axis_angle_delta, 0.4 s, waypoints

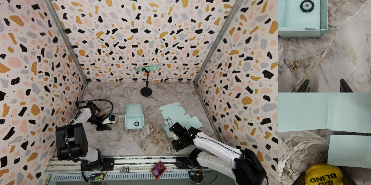R 98 -232 13, 3 1 -100, 39 -92 0, 51. L 220 248 84, 1 -60 -80, -100 -3 1, 41. Camera -129 63 868, 65 -3 -76, -2 -100 2

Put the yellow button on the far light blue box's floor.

right position: 0.5 0.5 3.2; rotation: -0.09 0.77 -0.63 0.8; gripper: 4.9
left position: 0.0 0.0 0.0; rotation: -1.00 -0.05 0.07 0.1; gripper: 4.0
